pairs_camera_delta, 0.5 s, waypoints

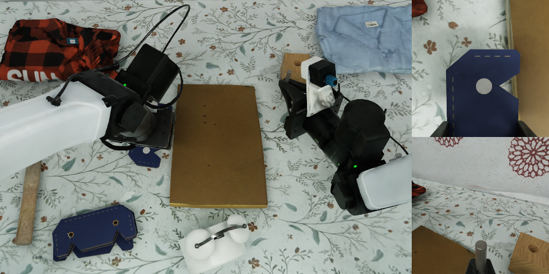R 149 -95 716, -47 -71 53, 88 -41 23, 7. L -106 -9 731, 4 13 99, 99 13 -6, 60. Camera 696, 1 -48 -88

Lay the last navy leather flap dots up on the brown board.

R: position x=+0 y=+0 z=+0 grip=-7 | L: position x=+106 y=-47 z=+21 rotation rx=+0.6 ry=-3.9 rz=-7.8 grip=-20
